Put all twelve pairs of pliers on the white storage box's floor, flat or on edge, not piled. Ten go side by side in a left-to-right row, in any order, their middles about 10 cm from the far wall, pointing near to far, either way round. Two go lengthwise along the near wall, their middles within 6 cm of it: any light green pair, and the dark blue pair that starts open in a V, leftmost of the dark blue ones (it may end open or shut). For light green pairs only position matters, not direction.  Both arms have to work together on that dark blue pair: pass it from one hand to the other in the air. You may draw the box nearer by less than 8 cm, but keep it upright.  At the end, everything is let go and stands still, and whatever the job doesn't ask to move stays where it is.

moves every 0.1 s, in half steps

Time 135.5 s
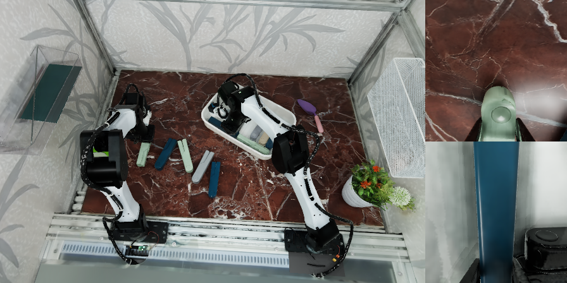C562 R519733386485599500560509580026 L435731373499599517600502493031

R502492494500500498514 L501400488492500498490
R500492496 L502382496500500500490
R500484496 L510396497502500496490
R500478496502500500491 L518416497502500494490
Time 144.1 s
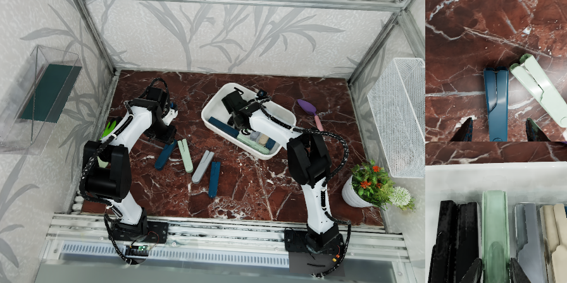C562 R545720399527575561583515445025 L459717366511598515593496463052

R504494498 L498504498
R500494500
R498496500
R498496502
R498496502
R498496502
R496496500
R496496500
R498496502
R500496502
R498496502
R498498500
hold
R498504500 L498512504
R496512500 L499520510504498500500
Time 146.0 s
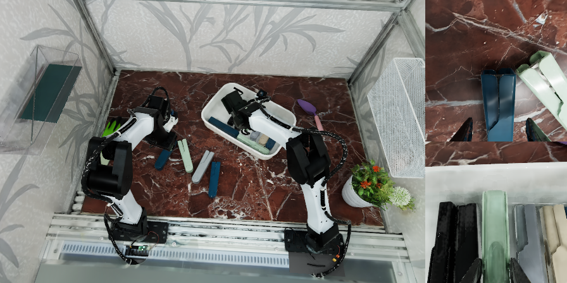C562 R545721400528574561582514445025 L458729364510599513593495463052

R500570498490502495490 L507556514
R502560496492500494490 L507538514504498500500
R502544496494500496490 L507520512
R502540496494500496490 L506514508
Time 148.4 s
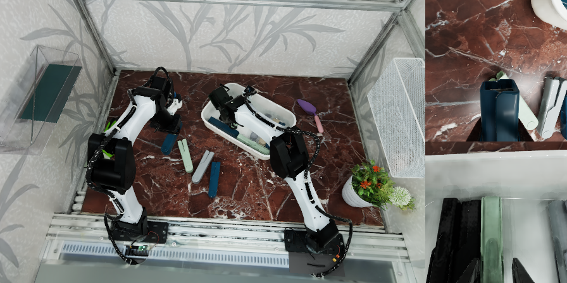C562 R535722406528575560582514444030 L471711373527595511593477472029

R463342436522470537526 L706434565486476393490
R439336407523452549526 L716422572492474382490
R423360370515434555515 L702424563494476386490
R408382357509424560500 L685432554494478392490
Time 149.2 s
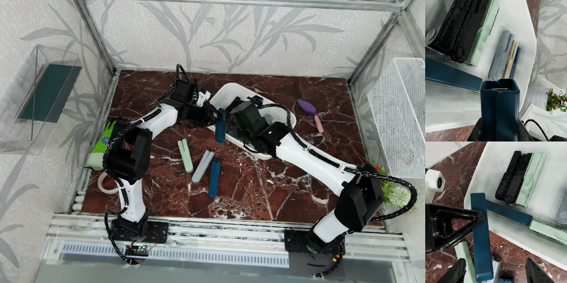C562 R521692370467570563584552486056 L513706384582556515556417500029

R458490468499472518500 L518474501499502484490
R471492480501480512500 L512480499501504488490
R477486487503484510500 L510482497503506490490
R483486491503488510500 L510484495504506492490
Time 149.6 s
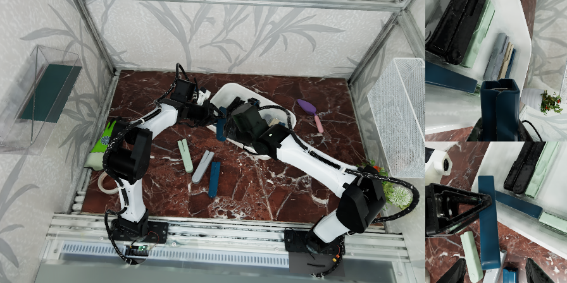C562 R518693368461570559583555490056 L514705384583554516554416502029

R485486491502490508500 L510486495504506492490
R488486493504490508500 L510486495504506492490
R490486495504492508500 L508488498504506492490
R492486496504494506500 L506490498504504496490
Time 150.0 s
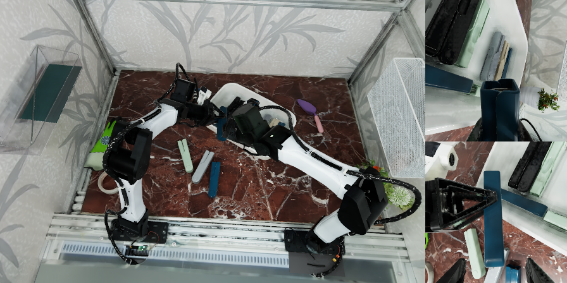C562 R517692367457569559582557493056 L515704384585551514552414501029

R494490498 L504494498
hold
hold
hold
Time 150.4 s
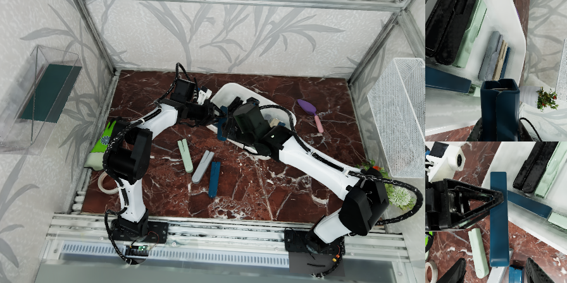C562 R516691367455567559581558495056 L515703384585551514551414500029

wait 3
R495512510
R487522523502500502500
R476546539
R467572554
R473580550496500496500
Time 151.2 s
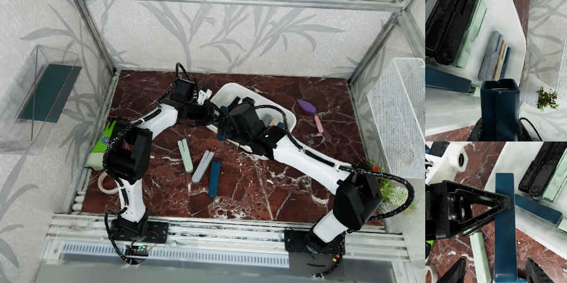C562 R513694370454565560580560497056 L515703384585551514551414500029

R480566539494500496500
R489532527498500500479
R495510524500502502479
R497504520502502502488
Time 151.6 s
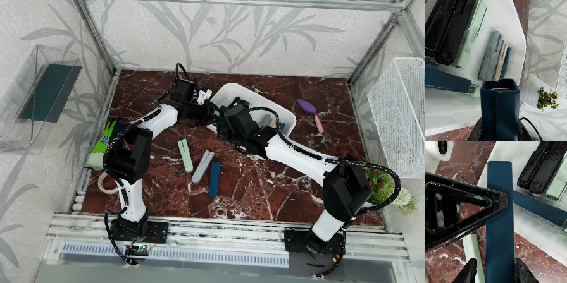C562 R510702372454568558581558496036 L515703384585551514551414499029

R499506518
R501508518500502500478
R501508518500502500478
R495502514500500502488
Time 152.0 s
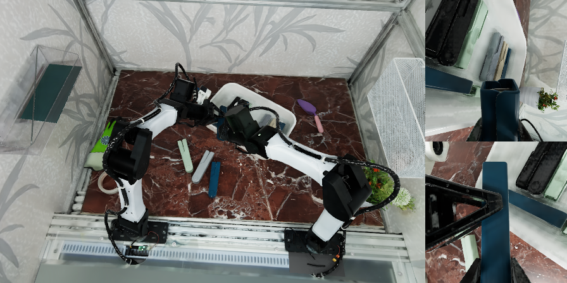C562 R511702373454568557581558496026 L514704384585551515552414500029

R497500512500502500489 L502498498
R499500510500502500489 L504496496
R500500508 L506496494
R502500506 L510496491
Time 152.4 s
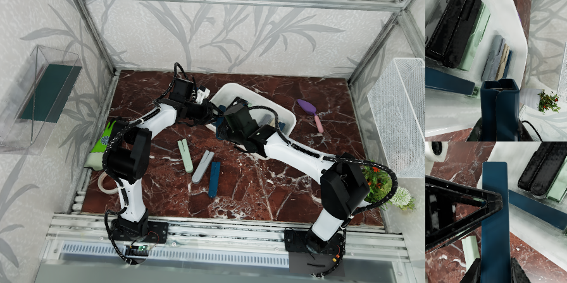C562 R510703374454568557581558496026 L513704385584551516552415500029

R502498506 L509496489498504498524
R502498506 L507498490496504498524
R504498504 L495494488496504498516
R504496498 L472492496494500500500
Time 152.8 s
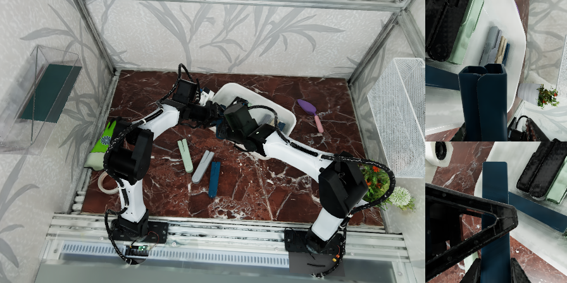C562 R510703375454568557581558496026 L517704382585551512551414499051

R504496496 L449484491496496506500
R506498494500502498490 L433476484499494510500
R530506504495512486490 L441492443506490530500
R553512513493522476490 L455518402509488552500
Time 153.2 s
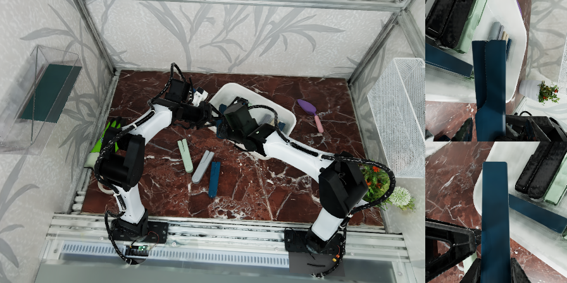C562 R511703375457570557583556494026 L510700376582556514557418499052

R599524545488546455490 L465550362514486575512
R638534577487568439490 L473568333515488591512
R649544596487578437490 L462586322518484603507
R659538626501586438490 L464602284506490608500
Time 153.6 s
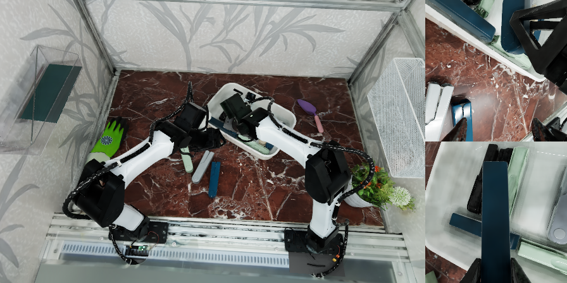C562 R527709388492581558589533467026 L511704348556580524583446487063

R619534588502566456490 L454594312516486607500
R586538535494544466490 L427574374534472604500
R554528497491526476490 L428550436540466582500
R529514486493514484490 L442536471539466562500
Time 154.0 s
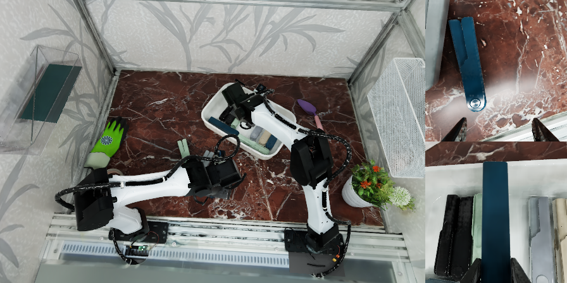C562 R539714399516580558582522448026 L509715318520593529596487477063

R519506483495508488490 L455516514532468538500
R517506483495506490490 L466500536525470523500
R515508483493504490490 L474492541519476513500
R515508483493504490490 L480494537517482511500
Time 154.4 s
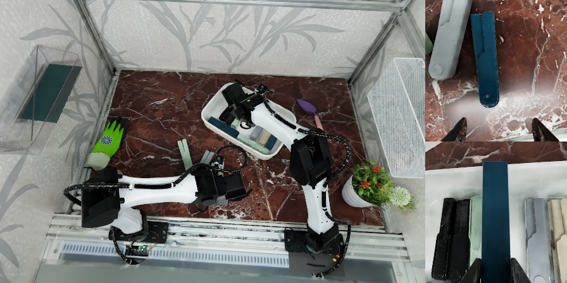C562 R540713399518579558581521446026 L506716317509592537599497484063

R511508483494502492490 L482498531513486509500
R505506488496502494490 L482500531513486511500
R502504492 L485500527511488509500
R498504496 L489498521508492506500
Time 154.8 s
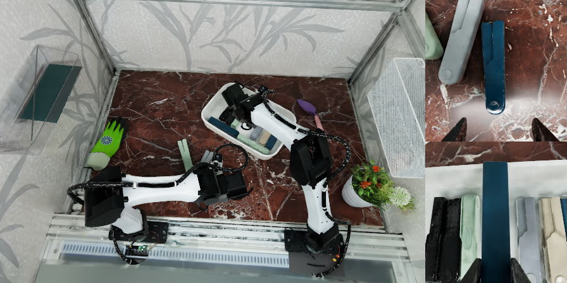C562 R542714397521580556581518444026 L505716320505591541599500488063

R496502498 L493498510504496504500
R496502500 L496498504
hold
hold
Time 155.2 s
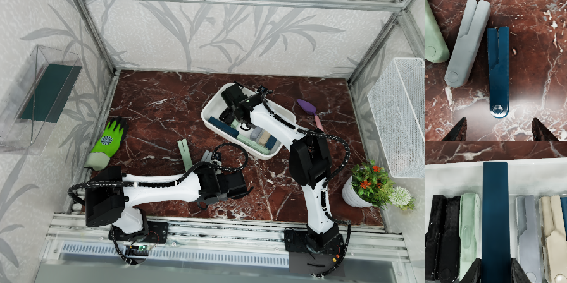C562 R542714397522580556581517444026 L504716321502590543599502490063

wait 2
R496512498496498502490 L508512500500502496500
R494522494492498504490 L514520501502502494500
R490548495488498503490 L514550501502502492500
R488572493484498503490 L508580502
R488580495482498501490 L500592498
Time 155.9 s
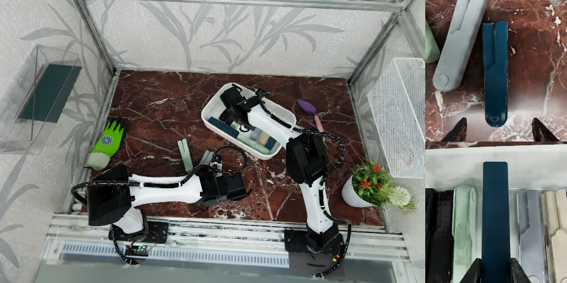C562 R541721396523582552582513444026 L504723321503590543600501490063

R490578495484498501490 L502586500500502498500
R490552499490498503490 L504560500500502498500
R490532499494498504490 L504542500
R490512501498500506490 L502524500500502498477
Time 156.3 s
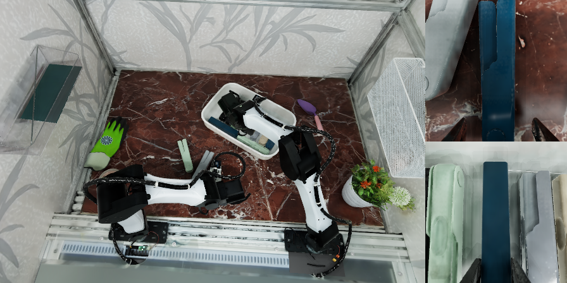C562 R541730396525585547582507443026 L504732321503590543600502490058

R492506500498500506490 L496518498500502500477
R492506498496500506490 L494514496500502502488
R492506498496498504490 L492514496
R482506503494498504490 L490514497500502502478
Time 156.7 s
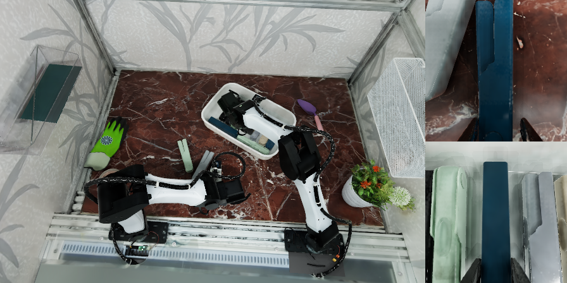C562 R541730396524584548582508443026 L505732321503590543600501490037

R474508505492498502490 L490514495500502502478
R461506514494498502490 L486504495498502506487
R455506516494498500490 L479500491496502508488
R463506512494500500490 L477460489495502510488
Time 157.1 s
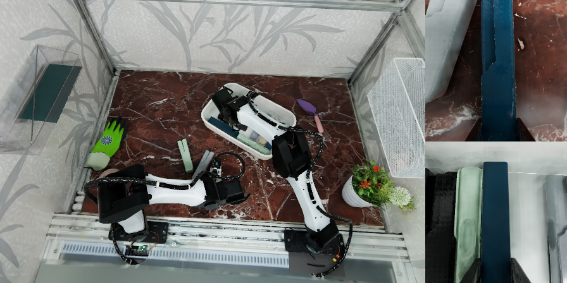C562 R534730401523584549582510444026 L504733322503590544600502491031

R472506507 L477422489495502510490
R490506497494500500490 L488398493496502504490
R500506492 L504390496500502494490
R501506490 L502426496500502494490
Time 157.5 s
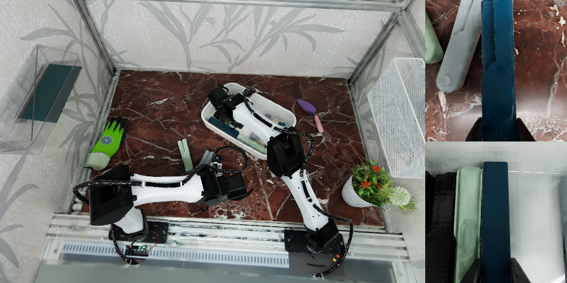C562 R531730403523585548582510443026 L504720322502590544600502491031

R501506490 L498460494
R501506490496500500514 L496482492
R501506490496500500505 L500484494
R501498490 L506482496
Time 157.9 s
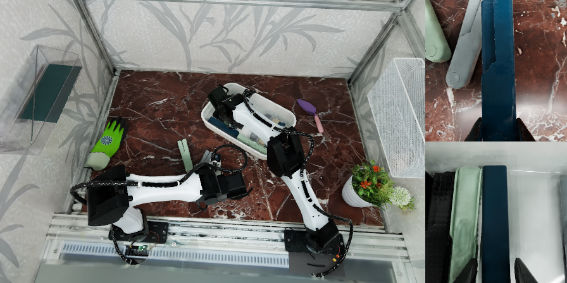C562 R531730403523585548582510443034 L503718321500590543599505491031

R502490492498500502495 L506482496
R500450496504500508500 L506472496
R498412500513500511500 L504466496
R488370493517492521500 L508460498500502494490
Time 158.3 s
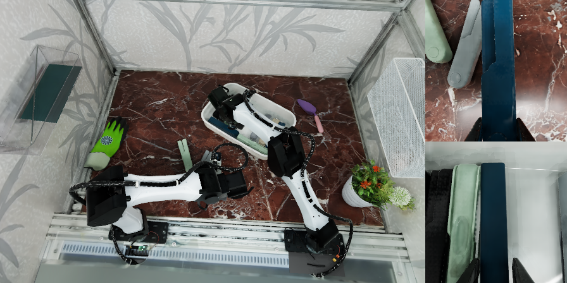C562 R531728402522585548582511443030 L503716322501590543599504491031

R479336489524484531500 L512460497500502492490
R461318452519458549526 L523460523501502474490
R444318425513436561526 L533458546500500456490
R433344401502418568515 L539444598502500424490
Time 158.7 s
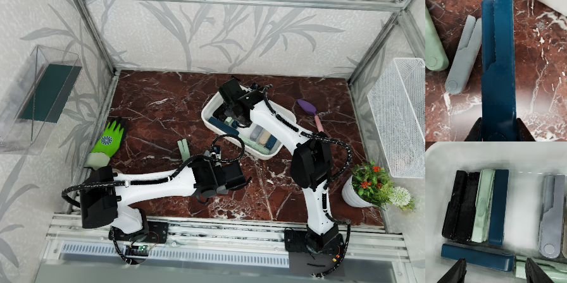C562 R529705391496585552586530458055 L506710327511589544599491493031

R423366400496408572500 L545434632503504402490
R430416420493418558500 L550432652504510388490
R445454437492434544500 L566422655509518377490
R462478466496456528500 L573436634512526381490
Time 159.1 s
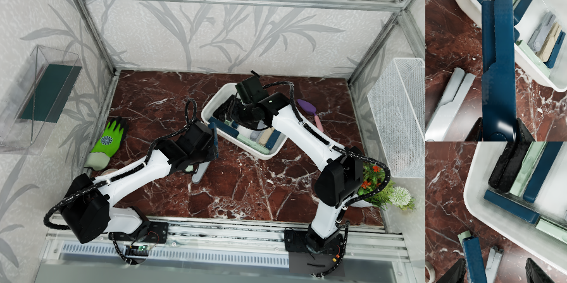C562 R519694378458582539585551484056 L504705353546576546584446505031

R473482483501472520500 L574446614512528387490
R484472497507482516500 L568468570507528413490
R492470504509490512500 L558476537504526434490
R496470508511492509500 L547466510506522456490
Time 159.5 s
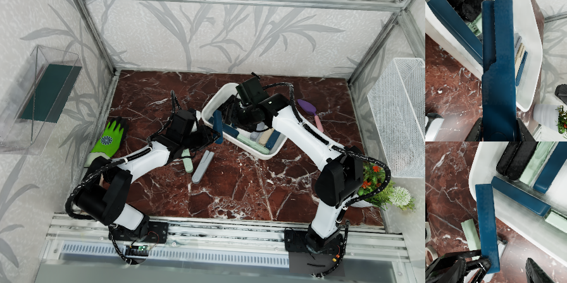C562 R517695375452581533583554489056 L509707365571556542560420505031

R498470508511494509500 L536466498506518470490
R498472508510496507500 L524472495507512480490
R498476504508498506500 L516480497507508486490
R496484502 L512484497507508488490
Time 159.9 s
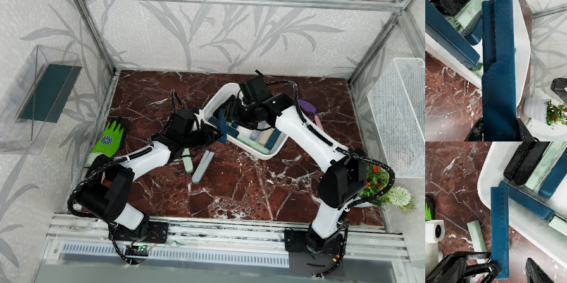C562 R517691376448578535582557493056 L512704365576551540555416503031

R498496502 L512486497505506488490
R500504500 L510488495505506490490
R500506500 L510490497505506490490
R500504500 L508490498506506492490
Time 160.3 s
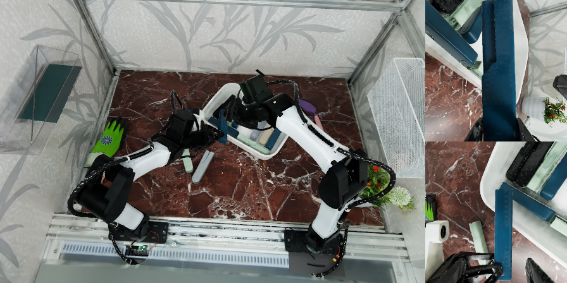C562 R516690376448577536581558494056 L513704364578549539553415502031

R500504500 L508488502506504494490
R500504500 L504490502504502496490
R500504500 L502496502
R500504500
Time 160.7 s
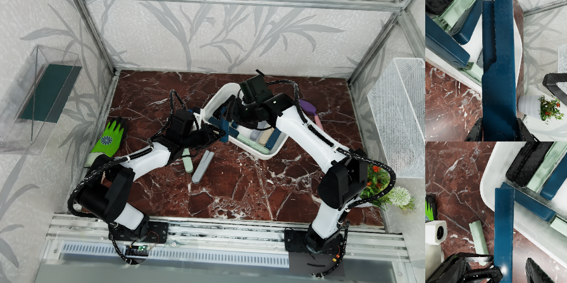C562 R516690376448577536581558494056 L514702365580546539550414499031

R500504500
R500504500 L498504500
R500504500 L498504500
R500504500
R502504500
R500504500
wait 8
R496516508
R493530516502502500500
R481556527
R472574536
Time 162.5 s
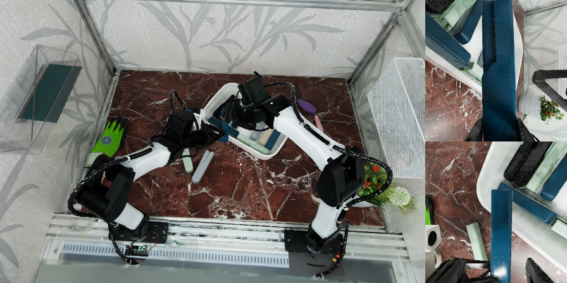C562 R515695378448578535582557492056 L513702365580546539551414499031

R474568533502502500500
R479552527
R485520517504502502479
R489500511506502502479
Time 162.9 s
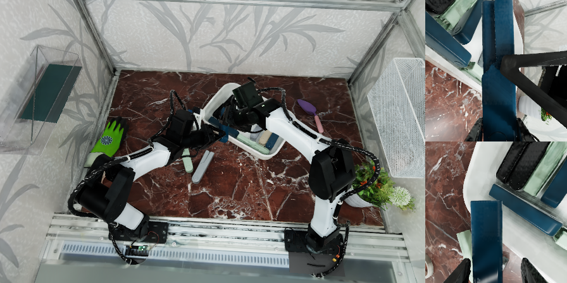C562 R513704381449579534582557491041 L513703365579546539551414500031

R490496507506500502488
R494498506
R496498506504500500478
R496500504504500500479
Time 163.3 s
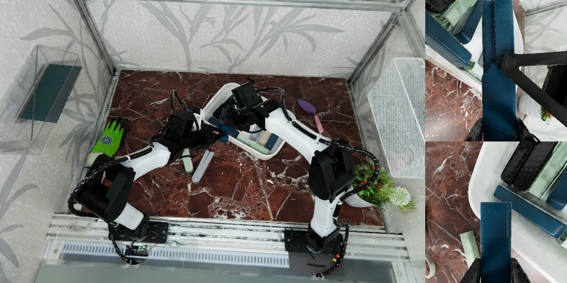C562 R512704381448578535581558492026 L513703365579547539551414500031

R502502504502502498488
R502502504502502498489
R502502504502502498489
R502502504
R502502504
R502502504 L500500500500500500522
R502502504 L500500500500500500522
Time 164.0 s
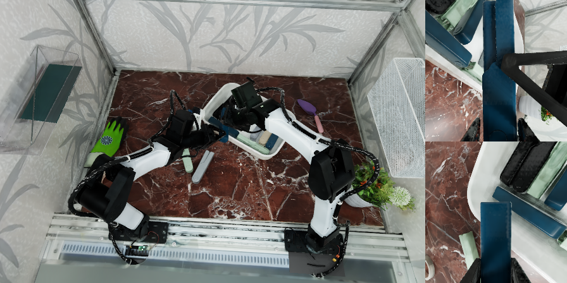C562 R513704382450578537582556491026 L513703365579547539551414500044

L490500493498500500515
R496498496 L479498485496502502500
R496498492 L460498470490504509500
R495500490496496502490 L445492455489508515500
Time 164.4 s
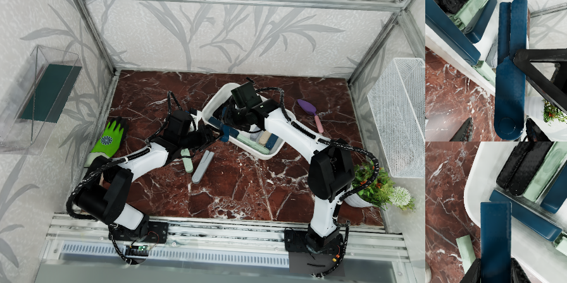C562 R514704382451579538583555491026 L509704364577550539553415504052

R520504501492508492490 L451506445486526537500
R545506512489518483490 L459530438483542559500
R592512541486540465490 L469544446486556583518
R630512565485558449490 L469556450493564599518
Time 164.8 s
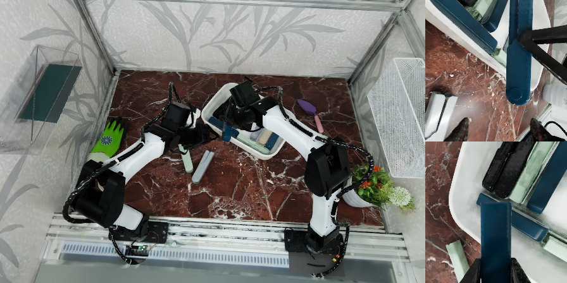C562 R519707386463584539586547481026 L504704361566570527573432496064

R655526586485570441490 L463574450498564610510
R665542587481574439490 L457578450502564616500
R635550561481560451490 L452568463508552606500
R604546536484546463490 L453552479511542594500
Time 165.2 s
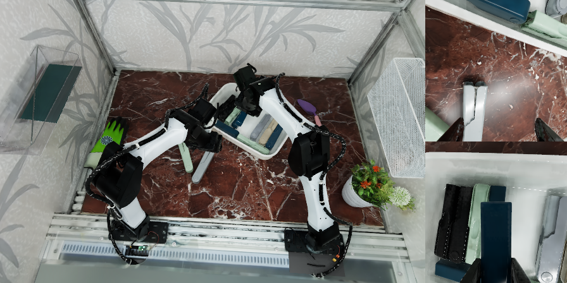C562 R539714404497591542584525451026 L503715356531594515592475469069

R566522504489528477490 L457532488512526567500
R538496498495516486490 L466514498508516546500
R522484493498508494490 L474502499505508526500
R516482493500506496490 L484496501503506516500
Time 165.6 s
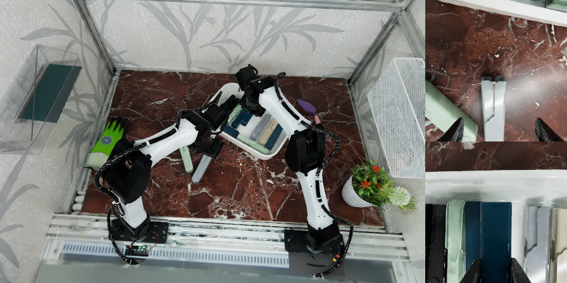C562 R544717405507592539581518444026 L499718355512598518592496460069

R514488493 L490496499501504510500
R514488491 L492496496498502508500
R512488491 L494496496498502506500
R510488493 L496496496496502506500
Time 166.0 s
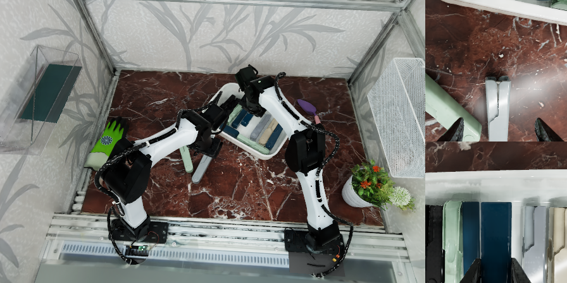C562 R545717405508592538580517443026 L498718356510598519592498460069

R508488496 L498498496
R504488498 L498500496
R502492500 L498502494
R500492500 L500502496
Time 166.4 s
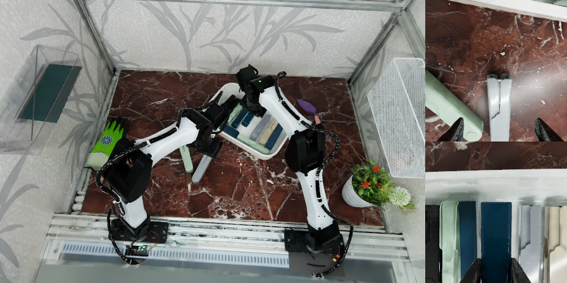C562 R546716404509592538580516442026 L498717355508598517591500460069

R498492502
R498492502
R498492502
R500494502
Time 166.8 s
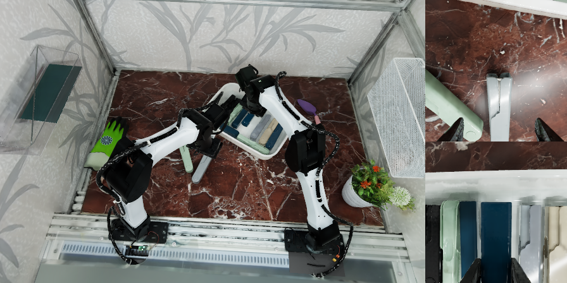C562 R546716404509592538580516442026 L498718355508598517591500459069

R500494502
R498496500
R498496500
R498496500
R500496502
R500496502
R500496502
R498496500
R498496500
R500496500
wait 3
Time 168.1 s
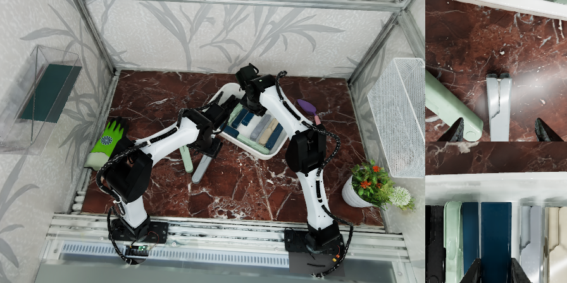C562 R546715404509592539580517442026 L498718355508598517591500459069

R500506498
R500506498
R500506498
R500518496494500500490
R498528496492500500490
R496556496488498501490
R494584494482498499490
R494604494480498497490
R494618494478498495490
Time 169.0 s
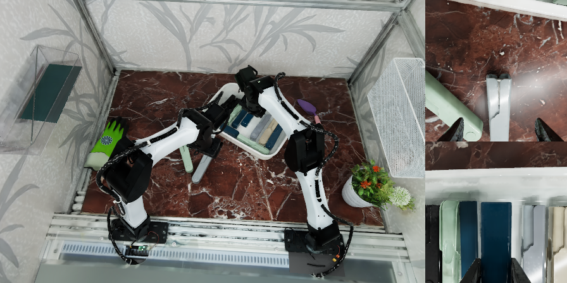C562 R545718404509592538580516442026 L498717355508598517591500459069

R496608492480498495490
R496588492482498497490
R496564492486498499490
R496550494488498499490
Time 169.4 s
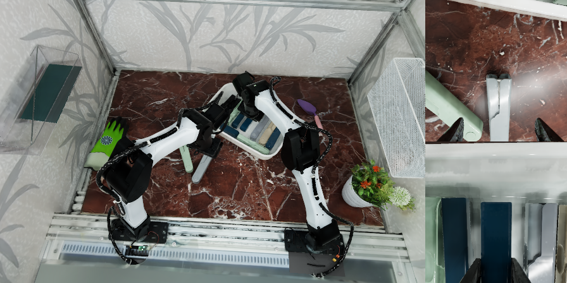C562 R545727404511594533580511442026 L498717355508598517591500459069

R496544492488498499490
R496542492488500499490
R488542495486500499490
R480540499486500499490
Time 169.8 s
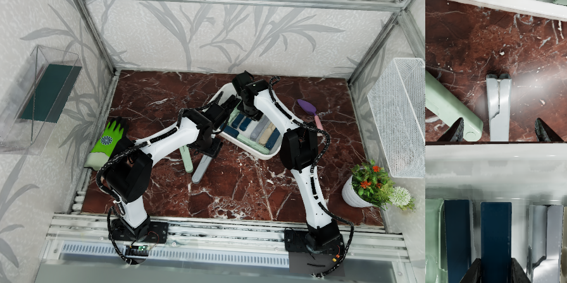C562 R544728406510594533580511441026 L498717355508598517591500459069

R478536501488500499490
R482528499490500499490
R486524493490498499490
R489524489492498498490
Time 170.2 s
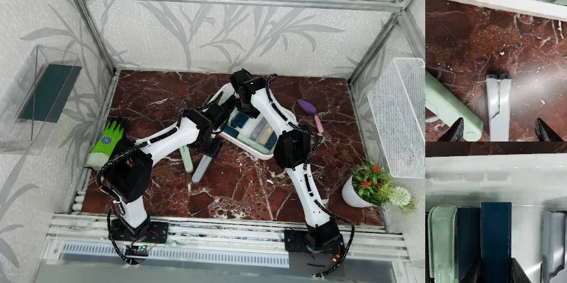C562 R543728409510594533580512441026 L498717355508598517591500459069

R491528484490498499490
R493528484490498499490
R493528484490498499514
R493528486492498498505
